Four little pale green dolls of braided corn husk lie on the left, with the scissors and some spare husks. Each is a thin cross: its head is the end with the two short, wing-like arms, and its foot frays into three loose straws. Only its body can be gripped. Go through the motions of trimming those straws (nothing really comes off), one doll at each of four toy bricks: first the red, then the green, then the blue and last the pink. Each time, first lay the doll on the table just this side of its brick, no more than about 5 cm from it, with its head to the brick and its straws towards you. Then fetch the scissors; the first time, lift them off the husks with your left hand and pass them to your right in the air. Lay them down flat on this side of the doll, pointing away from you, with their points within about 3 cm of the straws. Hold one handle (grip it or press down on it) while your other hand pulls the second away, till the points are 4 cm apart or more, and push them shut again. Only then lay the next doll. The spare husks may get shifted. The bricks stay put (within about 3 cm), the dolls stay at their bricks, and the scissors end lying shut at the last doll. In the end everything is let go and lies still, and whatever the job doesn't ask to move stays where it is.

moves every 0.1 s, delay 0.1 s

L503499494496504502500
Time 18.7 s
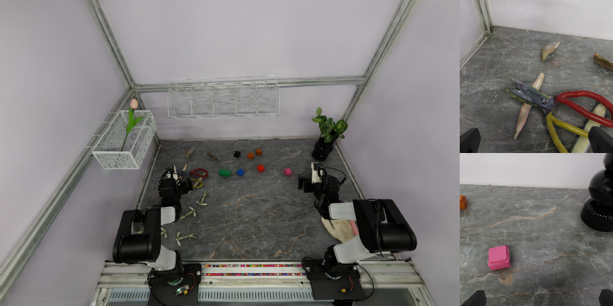C549 R590699385496538592600499505094 L429697381487540591599495516094

L506499487491509505500
L513498474483520510460
L517498464477529514460
L523506455473539516460
L528516449470546515477
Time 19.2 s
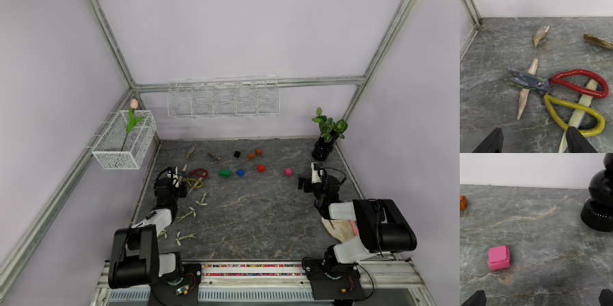C549 R590699385496538592600499505094 L431695374496551586600506501051

L533527441471552513487
L536528437473556510500
L536529440480556505500
L535528445486555501500
L529527458491543498500
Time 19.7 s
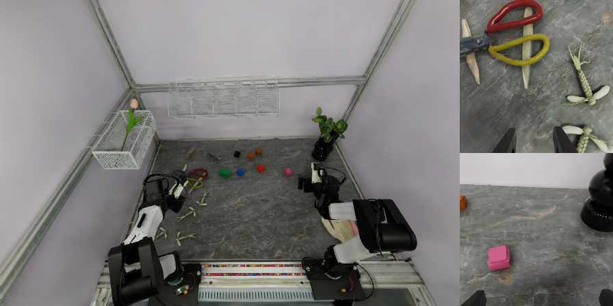C549 R590699385496538592600499505094 L438703355528577557582512444033

L524522470495532497500
L516508484500520497500
L511502491502512497500
L508499494501507496500
L507499494500504496500
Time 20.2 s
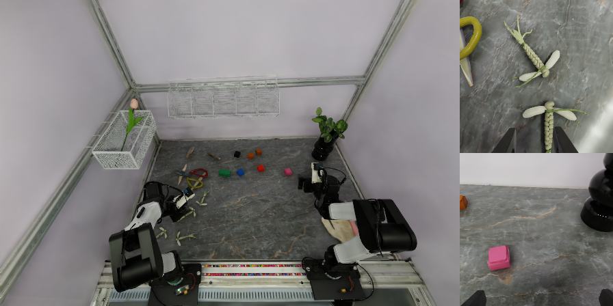C549 R590699385496538592600499505094 L443710347542581541561508421033

L506499494499503496500
L506499494499503496500
L505499495499502496500
L504499497499501497500
L503500498
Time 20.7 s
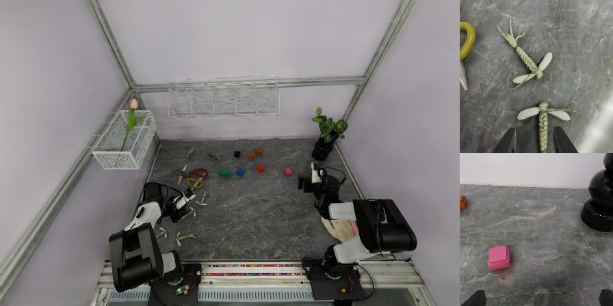C549 R590699385496538592600499505094 L444710346546580540559506420033

hold
hold
hold
hold
L500508499499500500500
L500515498497501500500
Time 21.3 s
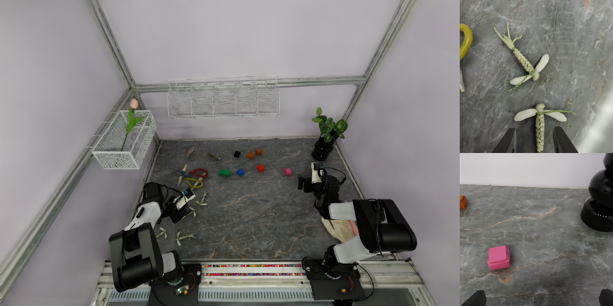C549 R590699385496538592600499505094 L444710346547579539559505419033

L500521498496502501500
L499521500496502502500
L498516502498501503500
L497513503500501503500
L496509503500501504500
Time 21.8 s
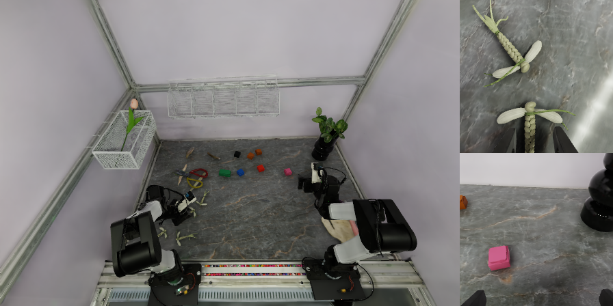C549 R590699385496538592600499505094 L445717344549581533558497419033

L496508503500501504500
L496505503501500504500
L496503503501500504500
L497502503501500504500
L497502502501500504500
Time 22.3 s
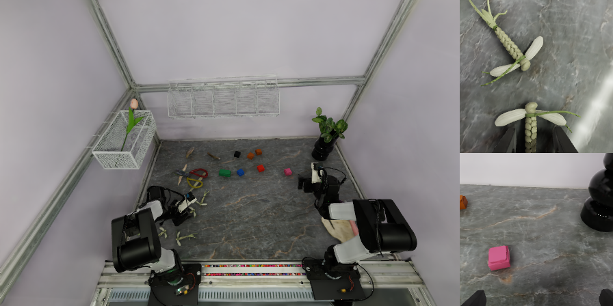C549 R590699385496538592600499505094 L445719344549581532558497419033

L497502502501500503500
L497502501
L498501501
hold
hold
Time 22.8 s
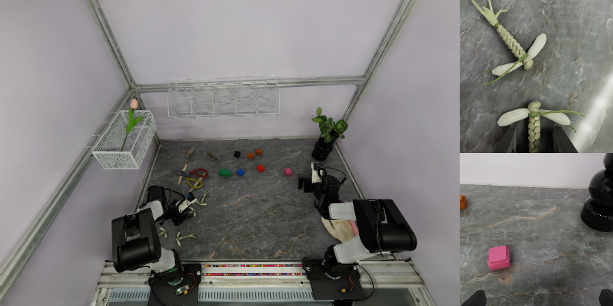C549 R590699385496538592600499505094 L444720345547582533558499419033

hold
hold
L500499500500500500468
L500499500500500500468
L500499500500500500488
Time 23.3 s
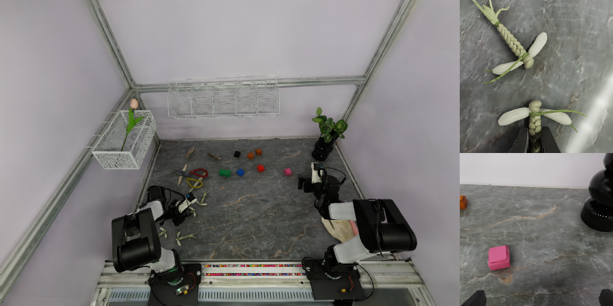C549 R590699385496538592600499505094 L444720345547582533558499419011

L500499500500500500492
L500499500500500500492
L500499500500500500492
L500489501502500500492
L500478502505500500492
L500475503506500500492
L500476504506500499492
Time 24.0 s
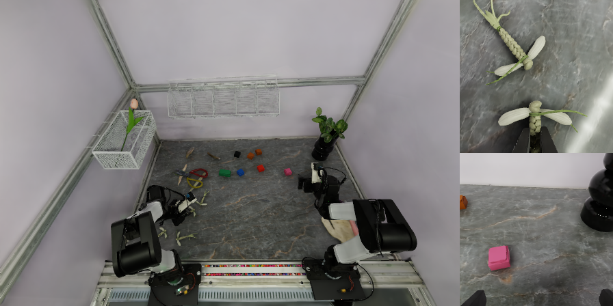C549 R590699385496538592600499505094 L444717344546582535558502419010

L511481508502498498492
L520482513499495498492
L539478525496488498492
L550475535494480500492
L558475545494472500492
